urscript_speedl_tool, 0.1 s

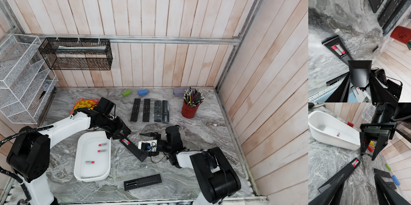R -38 778 392, -90 31 32, 10 -56 82, 66. L -115 775 435, 66 75 3, 63 -58 51, 40. Camera 879, 3 77 64, 100 -3 0

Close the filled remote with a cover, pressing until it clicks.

speedl(in_tool([-0.020, -0.040, 0.006, -0.15, -0.33, 0.62]), a=5) # right
rq_move(76) # right
speedl(in_tool([0.011, -0.005, 0.033, 0.49, 0.45, -0.23]), a=5) # left
rq_move(163) # left
